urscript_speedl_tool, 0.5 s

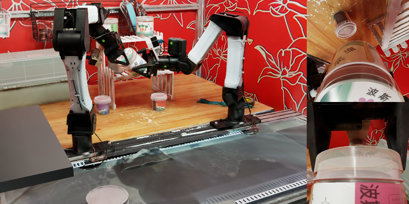R -81 330 1432, -96 -5 -26, -22 -37 90, 81. L -114 298 1410, 58 68 45, -22 -40 89, 83. Camera 550, 0 33 95, 100 0 0

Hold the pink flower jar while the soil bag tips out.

speedl(in_tool([-0.001, 0.001, 0.000, 0.00, 0.00, 0.00]), a=5) # right
rq_move(60) # right
speedl(in_tool([-0.004, 0.000, -0.016, 0.01, -0.01, 0.01]), a=5) # left
rq_move(60) # left
